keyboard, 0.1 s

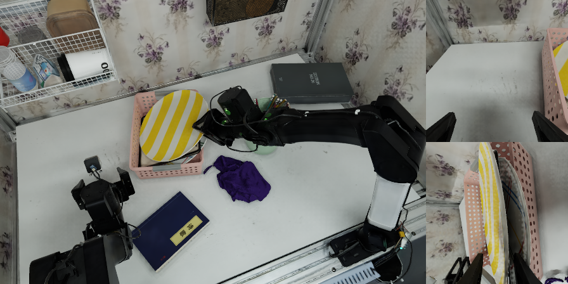R -33 656 493, -69 60 40, 64 77 -3, 36. L -301 690 355, -41 37 83, 91 6 42, 88. Camera 779, 0 83 56, 100 0 0

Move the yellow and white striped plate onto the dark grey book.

-
